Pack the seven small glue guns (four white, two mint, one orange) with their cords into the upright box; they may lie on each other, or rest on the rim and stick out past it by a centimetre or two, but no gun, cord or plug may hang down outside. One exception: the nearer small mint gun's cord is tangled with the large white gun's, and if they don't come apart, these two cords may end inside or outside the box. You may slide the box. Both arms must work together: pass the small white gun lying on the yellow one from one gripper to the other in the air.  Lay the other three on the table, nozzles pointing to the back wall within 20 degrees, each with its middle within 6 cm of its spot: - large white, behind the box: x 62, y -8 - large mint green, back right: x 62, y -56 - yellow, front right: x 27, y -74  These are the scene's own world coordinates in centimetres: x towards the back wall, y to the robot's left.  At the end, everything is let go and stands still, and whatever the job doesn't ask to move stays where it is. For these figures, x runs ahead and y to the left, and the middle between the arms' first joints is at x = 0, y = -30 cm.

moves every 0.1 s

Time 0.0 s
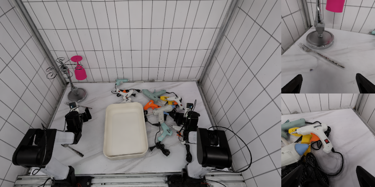C550 R574708383509544589599505488094 L401702383476534591596496527094

R501499507496494500460
R501499513491489499460
R501496520488483499478
R499497521486480498500
R496505517482478499500
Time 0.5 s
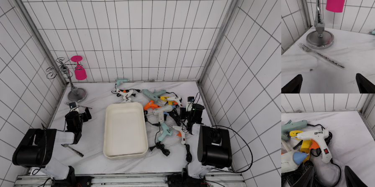C550 R576704390501549587600503498054 L401702383476534591596496527094

R493512513480477499500
R492513510479477500500
R492513508480477500500
R491515508480477500500
R491517508481478501500
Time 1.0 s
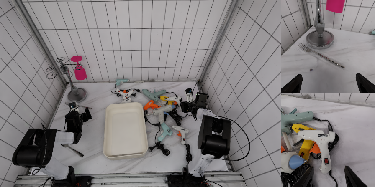C550 R576705400482567572597501524054 L401702383476534591596496527094

R489523505485484501500
R489526501490489502500
R489525498494494502500
R491518502497496502500
R493512506499497502500
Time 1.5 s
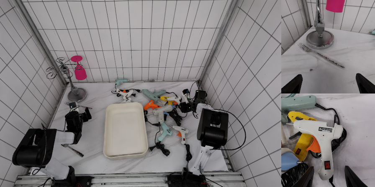C550 R575714401476575561595505531054 L401702383476534591596496527094

R493509508500497502500
R493507510501497501500
R493504512503497501500
R494502513504497501500
R495501512504498501500
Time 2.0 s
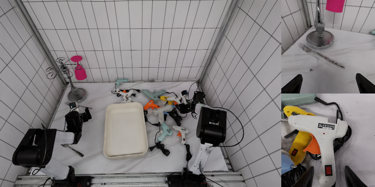C550 R574718402475576560594506532054 L401702383476534591596496527094

R495499510503498501500
R495497509503498501500
R495496508502498501500
R495497508502498501500
R496497507502498501500
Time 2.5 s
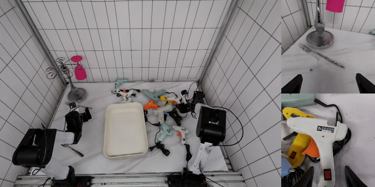C550 R574718403475575561594505533054 L401702383476534591596496527094

R496499505
R497499503
R498499502
R498498501
R499499501
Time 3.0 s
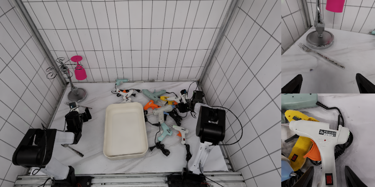C550 R573718404473574561594506534054 L401702383476534591596496527094

hold
hold
hold
R500500500500500500460 L500500500500500500466
R501500500500500500460 L500500500500500500466
R501500500500500500464 L500500500500500500481
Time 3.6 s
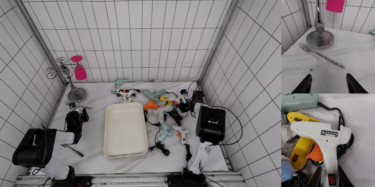C550 R573718404473574561594506535028 L401702383476534591596496527061

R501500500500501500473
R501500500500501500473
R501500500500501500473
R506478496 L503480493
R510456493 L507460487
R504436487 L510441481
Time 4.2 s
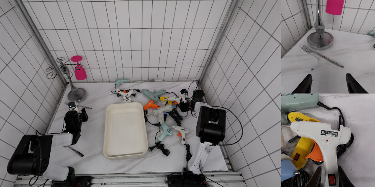C550 R573715404472576559594508534028 L402694381477533591596496526060

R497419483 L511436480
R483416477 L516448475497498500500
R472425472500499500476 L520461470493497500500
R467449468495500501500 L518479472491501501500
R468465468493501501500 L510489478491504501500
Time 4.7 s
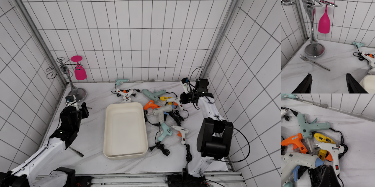C550 R565684399471571565593504538000 L412672373482530594598495521060

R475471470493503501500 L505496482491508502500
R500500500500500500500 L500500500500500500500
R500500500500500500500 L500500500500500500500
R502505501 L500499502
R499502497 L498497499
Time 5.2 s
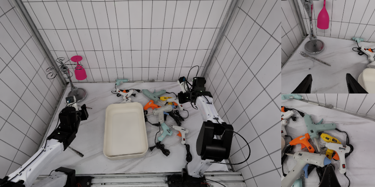C550 R561682398470572563592505538000 L413673371484534593598496519060

R501500496 L498496499
R501500496 L497496499
R508513496500500500540 L497496499
R515526496500500500540 L498496499
R518537496500499500537 L499497499
R521542498500499500513 L498497499
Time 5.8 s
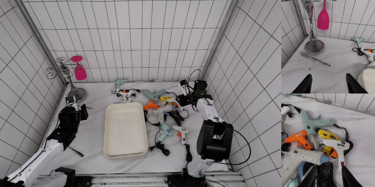C550 R565689397470572563593506537047 L412672370484534593598496519060

R520543501501498500507 L498498500
R519541501502497500500
R517541502502497500500
R515540504503496500500
R512538504503496500500
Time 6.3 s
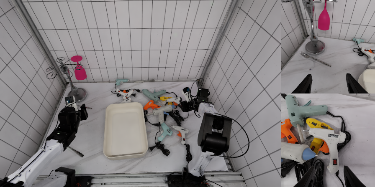C550 R573706397469572562592507538051 L412672370483533593598496519060

R508528502503497500500
R503522504503498500500
R499517507503498500500
R497519508
R496521505
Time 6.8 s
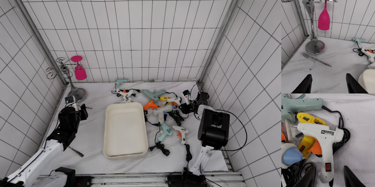C550 R575714400469571563592505539051 L412672370483533593598496519060

R496518503
R495514502
R495513501
R495514500
R495515500
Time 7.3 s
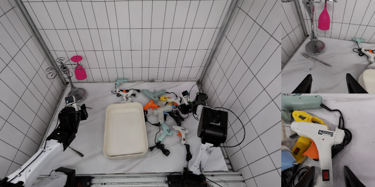C550 R574717402469570564591504540051 L412672370483533593598496519060

R495515499
R496512498
R497509497
R497507496
R497507496
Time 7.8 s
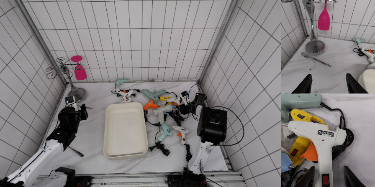C550 R574719403468570564591504541051 L412672370483533593598496519060

R497508496
R497508495
R498507496
R499504497
hold
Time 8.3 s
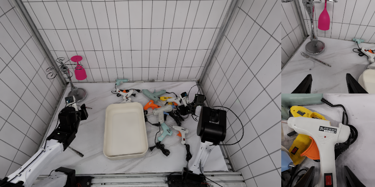C550 R573720402468571563591506540051 L412672370483533593598496520060

hold
hold
R500500500500500500460
R500500500500500500460
R500500500500500499466
R500499500500500499471
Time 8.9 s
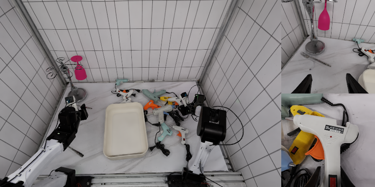C550 R573721402468571563591506540029 L412672370483533593598496520060

R500499500500500499471
R500499500500500500471
R503484498 L505498496499503500500
R506470496 L509496493499507500500
R509455495 L513494490498510500500
R508456497 L512495491498509501500
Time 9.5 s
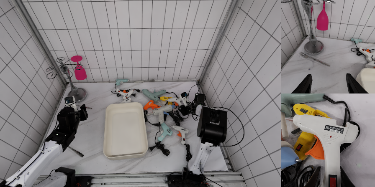C550 R573718400467573560591508540029 L413671369486533593598495517060

R504447498504499499490 L514496491497510502500
R499445495504499499490 L517496490497511502500
R495440491504499499490 L519493488497513502500
R489437490504499499490 L519490487498514502500
R484437490504499499490 L519490487497514502500
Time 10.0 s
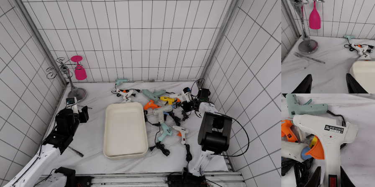C550 R572703397468573561591507540029 L418670366496535594600496506060

R479441489504500499490 L520492487497515502500
R485457491 L516495490497512502500
R486459490 L516495490497512502500
R485458489 L517495489497512502500
R480452487 L519492487498513502500
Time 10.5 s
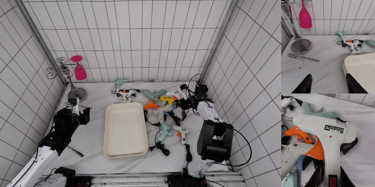C550 R563692392467573559591508541029 L423668363507538592600496494060

R485455492504502500490 L515492489499511502500
R484453491505502500490 L515492489498511502500
R482457489503503500490 L516493488498512502500
R475456484503502499490 L518492486498514502500
R482460488504502499490 L515493488498511502500
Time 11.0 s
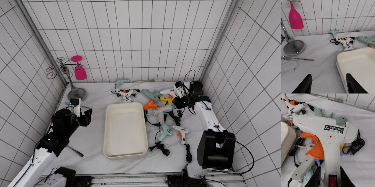C550 R553681387466573559590507543029 L427666360517540590599496483060

R483461487505501499490 L515493488498511502500
R480464485504501499490 L517493487498512502500
R473463482504499499490 L518493485498514502500
R479466486504500500490 L514493488499511501500
R480466486505498500490 L515492487499512501500
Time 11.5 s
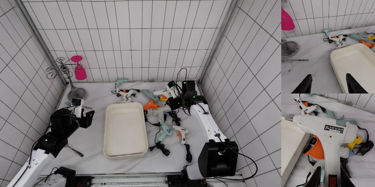C550 R543674381464574557588507547029 L431665357526542587596496473060

R478469485505497499490 L516492487498512502500
R471470480505494498490 L519491485498514502500
R477472485505495499490 L515492487499511501500
R479472485506496500490 L514494487498512501500
R477475485505496500490 L515495485498512502500
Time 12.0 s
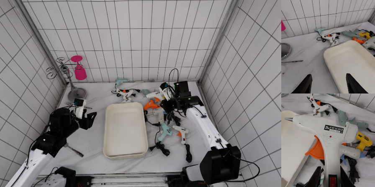C550 R532671374460575553584506555029 L436663354535544583593496463060

R470476480505494499490 L518492484498514502500
R477477485505495500490 L514493487499511501500
R479478485505496500490 L514494487499512501500
R477479485506497500490 L515495486498512501500
R469478481506495500490 L518492484498514502500
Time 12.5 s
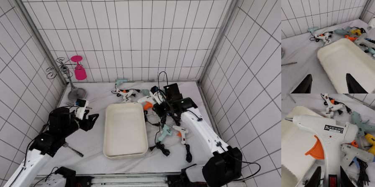C550 R519670366456576548577504564029 L440661351544545578588495453060

R477478485506496501490 L515493487499512501500
R480480486505497501490 L514495486498512502500
R478481486505497501490 L515496485498512502500
R470480482505495501490 L517494484498514502500
R477479487505497502490 L514494486499511501500
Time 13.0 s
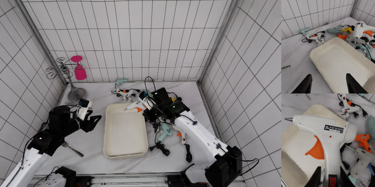C550 R506670357452577542569504573029 L445658348552547572583495444060

R479478489505498502490 L513495486498511501500
R476478489505497502490 L515495485498512501500
R471479486505496501490 L516494484498513501500
R475481490504497502490 L514495486498512501500
R481485494504499501490 L512496486498511501500
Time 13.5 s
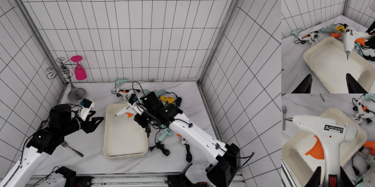C550 R495668349448577538561503579029 L449657345558549565577494436060

R485486497504500501490 L511496487498510501500
R485485497504499501490 L510496487499510501500
R485483497504499502490 L509496488499509501500
R488483499504500503490 L508496489499508501500
R491484500504501503490 L508496490499507500500
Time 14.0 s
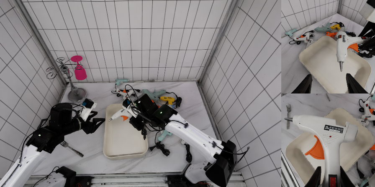C550 R489668346448578535558502581029 L452656343562550560572493431060

R492484501504501503490 L507496490500507500500
R492484502504501503490 L506497491500506500500
R491483503504501503490 L506496491500506500500
R491483503504500503490 L506496491500506500500
R493483504504501503490 L505496492500506500500
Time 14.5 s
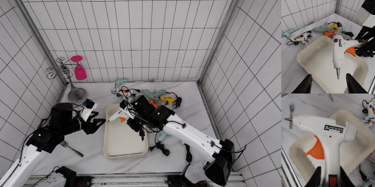C550 R486668344447578534556502583029 L453656342564550559570493429060

R496484505504502503490 L505497493500505501500
R498484505504502503490 L504497493500505501500
R499484506504502503490 L503497493500504500500
R499484506504502503490 L502497494500504500500
R499484506504502503490 L502497495500503500500
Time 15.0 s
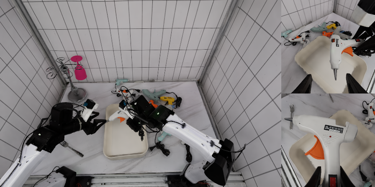C550 R486667344447577535556501583029 L454656341565550556568493427060

R499486505503502503490 L501497496
R500490503502501502490 L501498497
R500495502
R501497501
R501498501
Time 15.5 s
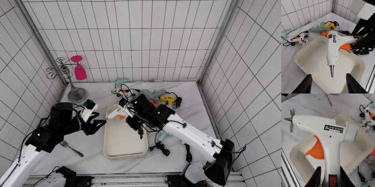C550 R485665345446576537557501582029 L454655340566551555567493426060

R501498501
R500498500
R500498500
R500498500
R500498500
R500498500
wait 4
L510505507499500501500
L519510512499501501500
L524513516499501501500
L515509516
L512509515500497501500
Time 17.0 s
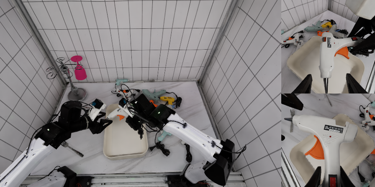C550 R485665345446576537557501582029 L461658342568553552564492424060

L510507513
L511509513499498501500
L509510513
L507509511
L507506510
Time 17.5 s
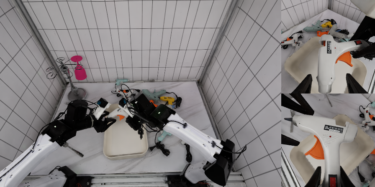C550 R485664345446575537557501582029 L465660345567554551564493424060

L507505510
L507506510500498500500
L507507509
L504506507
L502504506
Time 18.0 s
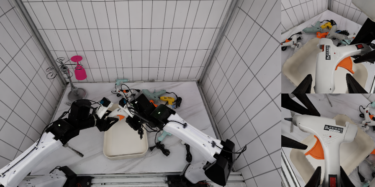C550 R485664345446575537557501582029 L467661346567553551564493423060

L500504505
L500504505
L500505504
L500505504
L500505504
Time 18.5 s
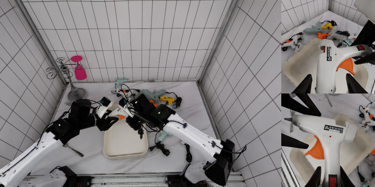C550 R486664345446575537557500582029 L468661347567553552565493424060

L500505502
L500505501
L500504500
L500504500
L499504500
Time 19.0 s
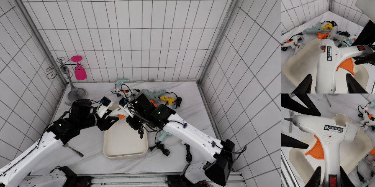C550 R486664345447575538558500582029 L468661347567553552565493424060

L499504500
L499503500
hold
hold
hold
L500499499500501501460
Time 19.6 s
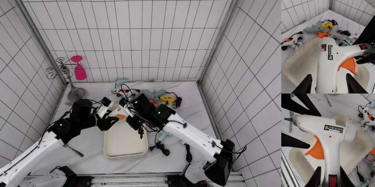C550 R486664345446575538558500582029 L468662348566554552565492425060

L500499499500501501460
L500499499500501501460
L500499499500501500468
L500499499500501500468
L501499498500501500468
L501499498
L501499498
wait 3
R500500500500500500527
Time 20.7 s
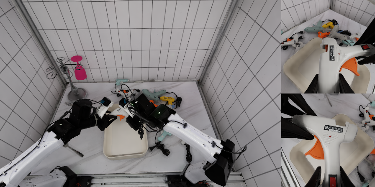C550 R486664345446576537557501582030 L467662348566554552566493425033

R500500500500500500527
R500500500500500500524
R502504499 L502495502
R503506498 L502493503502500498490
R503506498 L502493504502500498490
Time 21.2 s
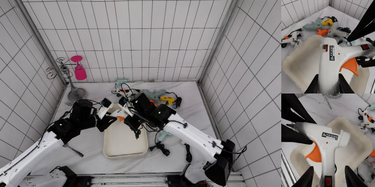C550 R485663346445574538557501582055 L467664347565557550565492424033

R503506498 L502493504502499498490
R511495492 L502492503502499498490
R519484486 L502492503502499498490
R527473481 L501494503
R524474484 L500497502
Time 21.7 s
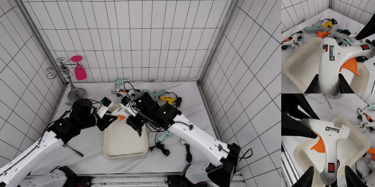C550 R489657342444573539557501582055 L468662347566555551565493424033

R532488486
R539505488497500496500
R546514489497500495500
R534515489496499495500
R530521491496498495500
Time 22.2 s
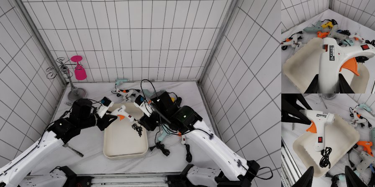C550 R503652340444572541559500581055 L468662348566554552565493424033

R530528494496497496500
R537537496496498496500
R529528495497497497500
R526523494498496498500
R527524495498495499500
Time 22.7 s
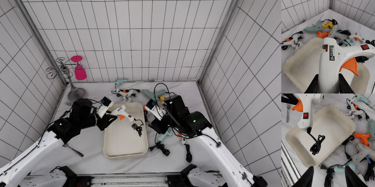C550 R517660340446573541561500580055 L467662348566554552565493425033

R534532496497496498500
R526527495497495498500
R523526492497493499500
R525528491497493500500
R531534489496495500500
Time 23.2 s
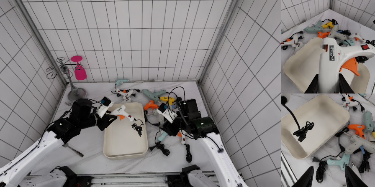C550 R531668341448574543562499578055 L467662348566554552565493425033

R522528488496494500500
R516525488496496500500 L497514493499496500490
R514523489495500500500 L494527487499492501490
R517526488494505501500 L492539481498489501490
R517525489493509500500 L490542483498487501490
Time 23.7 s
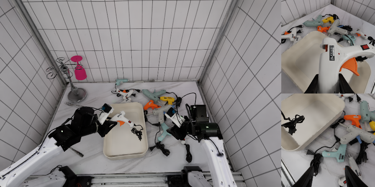C550 R540675340450574545565498576055 L467669343563556553568492427033

R515525490493512501500 L490540488499484500490
R514523492493514500500 L490538491500483500490
R520526494492520500500 L491538495500480500490
R524528496491525499500 L492539499500476500490
R520524497492520499500 L493526503500480499490
